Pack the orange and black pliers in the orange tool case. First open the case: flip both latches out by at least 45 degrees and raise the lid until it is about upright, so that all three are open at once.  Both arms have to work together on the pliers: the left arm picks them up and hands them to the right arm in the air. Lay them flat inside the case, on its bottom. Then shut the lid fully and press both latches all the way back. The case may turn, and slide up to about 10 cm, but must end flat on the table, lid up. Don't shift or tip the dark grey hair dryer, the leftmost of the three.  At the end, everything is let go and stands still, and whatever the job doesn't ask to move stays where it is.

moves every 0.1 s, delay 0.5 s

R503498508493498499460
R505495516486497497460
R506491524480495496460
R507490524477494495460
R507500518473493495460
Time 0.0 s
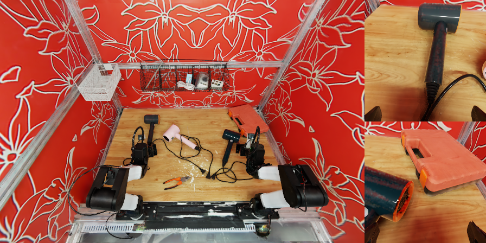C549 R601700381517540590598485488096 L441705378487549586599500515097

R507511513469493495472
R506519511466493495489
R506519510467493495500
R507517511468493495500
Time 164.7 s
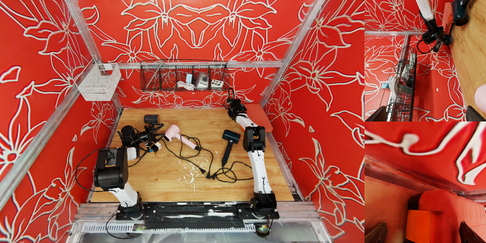C549 R612712466546552572571430506082 L473669383590501543500600499085

R499496500
R493492497
R489487495
R485484489
R481479486
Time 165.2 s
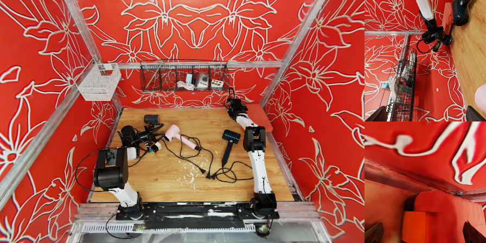C549 R612712466546551573571430505086 L473669383590501543500600499085

R484479473495504499500
R484479464492507499500
R485479470494507499500
R487479466492508499500
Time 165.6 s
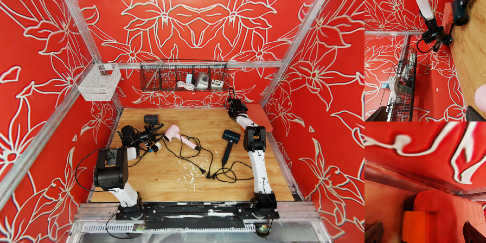C549 R612712466546550573572430503086 L473669383590501543500600499085

R490478462492510499500
R491478469494508499500
R492478467493509498500
R492477467493510498500
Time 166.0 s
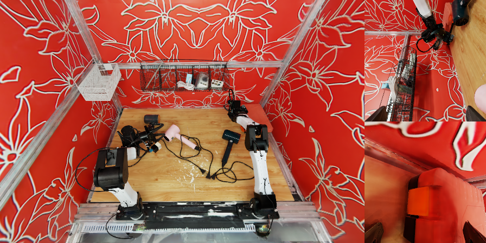C549 R611712457549556567572431505086 L473669383590501543500600499085

R493477462491512498500
R493477460489513498500
R494478461489513499500
R495478462490513499500
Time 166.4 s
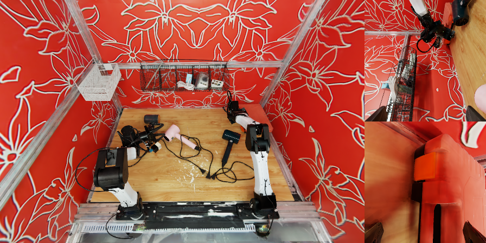C549 R610712448555562556572431505086 L473669383590501543500600499085

R496478467492512498500
R496478473495512498500
R495477487500508497500
R496478494503506497500
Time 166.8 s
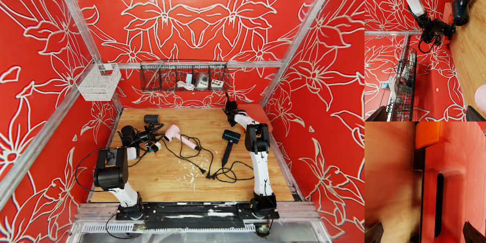C549 R610712437561568541572431506086 L473669383590501543500600499085

R497479498505504497500
R498481501505504498500
R499482503506503498500
R500484504506503498500
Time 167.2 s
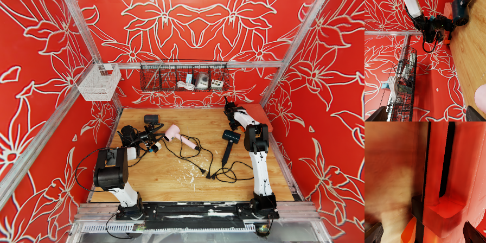C549 R610713424565573521573432509087 L473669383590501543500600499085

R501485505506502498500
R501486506506501498500
R502488507505500498500
R504490507505500498500
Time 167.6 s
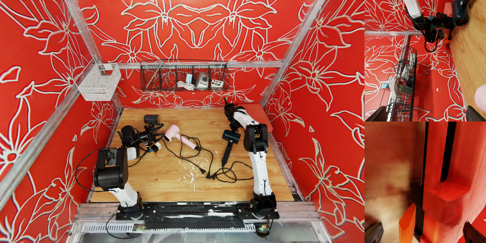C549 R611713420567573514573432508087 L473669383590501543500600499085

R506491507505500498500
R506491507505500498500
R505491507505500498500
R504491508505500499500
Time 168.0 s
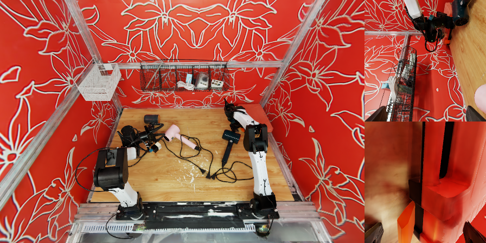C549 R611713419567573513573432507087 L473669383590501543500600499085

R504491508505500499500
R504491508505500499500
R504491508505500499500
R503491508505500500500
R500492508505499500500
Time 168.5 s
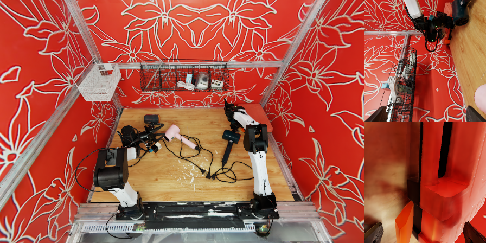C549 R612713419568572513572431507087 L473669383590501543500600499085

R497492507505499500500
R495492506504499500500
R495493506504499500500
R496493505504499501500
R497493505503500501500
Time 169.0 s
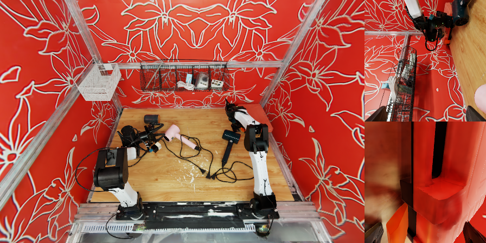C549 R614713419569572512571430506087 L473669383590501543500600499085

R498493503
R498493503
R498493503
R498493503
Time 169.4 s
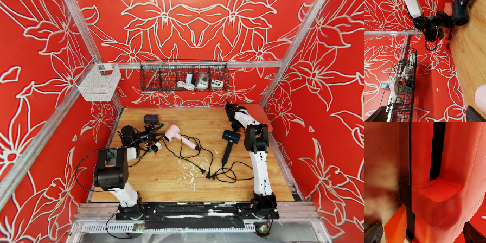C549 R614713419569571513571430506087 L473669383590501543500600499085

R499494502
R500496500
R500499498
R500499498
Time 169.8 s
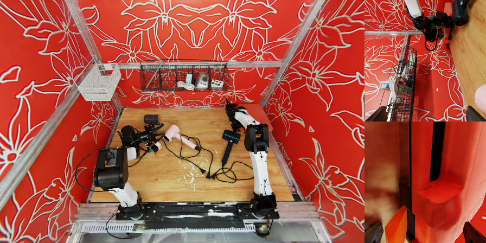C549 R614713420569571513571430505087 L473669383590501543500600499085

hold
hold
hold
hold
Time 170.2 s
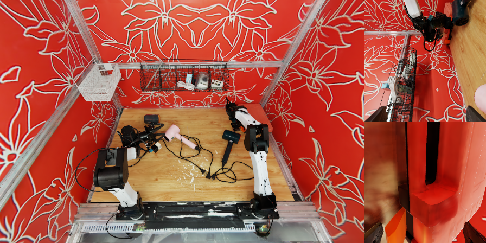C549 R614711421568572515572431503087 L473669383590501543500600499085

hold
hold
R500499500500499499495
R500499500501500499495
